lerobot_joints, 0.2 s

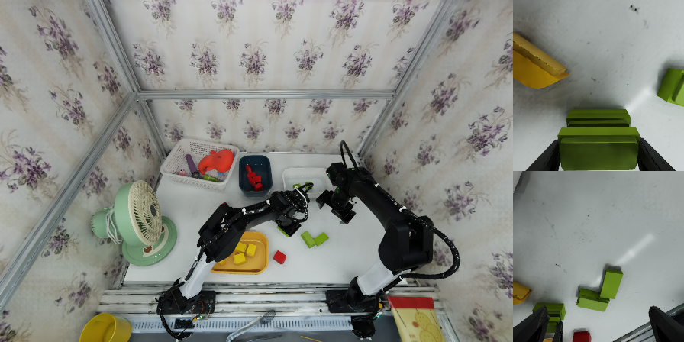R joints 8 97 79 -74 1 57, 289 -254 125, -1 0 -100, -73 -69 1, 89. L joints -55 124 99 -52 0 -7, 275 -75 48, 14 -15 -98, -73 -68 0, 63. Camera -123 64 889, 64 -1 -77, -1 -100 1
{"right_j1.pos": 8.5, "right_j2.pos": 96.7, "right_j3.pos": 79.3, "right_j4.pos": -74.4, "right_j5.pos": 1.3, "right_j6.pos": 57.0, "right_grip.pos": 99, "left_j1.pos": -55.4, "left_j2.pos": 124.5, "left_j3.pos": 99.1, "left_j4.pos": -52.1, "left_j5.pos": -0.5, "left_j6.pos": -7.0, "left_grip.pos": 70}

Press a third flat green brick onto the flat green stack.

{"right_j1.pos": 8.5, "right_j2.pos": 96.7, "right_j3.pos": 79.3, "right_j4.pos": -74.4, "right_j5.pos": 1.3, "right_j6.pos": 57.0, "right_grip.pos": 100, "left_j1.pos": -55.5, "left_j2.pos": 124.6, "left_j3.pos": 98.8, "left_j4.pos": -51.7, "left_j5.pos": -0.7, "left_j6.pos": -7.3, "left_grip.pos": 24}
